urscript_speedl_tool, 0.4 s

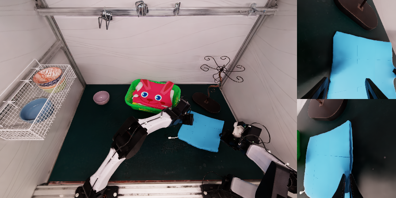R 437 739 338, -9 75 65, 78 46 -43, 9. L 245 721 439, 61 71 35, 78 -46 -42, 65. Camera 793, 0 77 64, 100 0 0

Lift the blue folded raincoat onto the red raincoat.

speedl(in_tool([-0.002, 0.000, 0.000, 0.00, 0.00, 0.00]), a=5) # right
rq_move(255) # right
speedl(in_tool([0.001, 0.000, 0.000, 0.00, 0.00, 0.00]), a=5) # left
rq_move(76) # left
